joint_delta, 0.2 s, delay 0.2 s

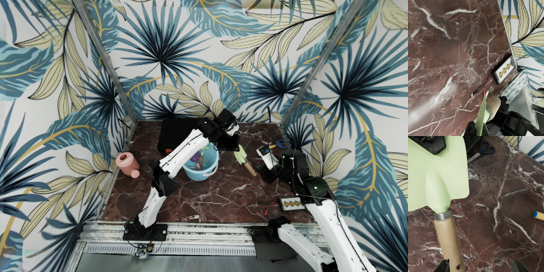R joints 17 48 61 -55 -4 -21, 239 -224 270, 68 28 -68, 54 -82 21, 52. L joints -47 126 143 -72 26 -33, 311 -121 280, 4 -67 -74, -37 -70 61, 4. Camera -97 47 886, 62 -1 -78, 1 -100 3

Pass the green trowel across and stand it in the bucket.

R462603549479540591501 L540404436461425485496
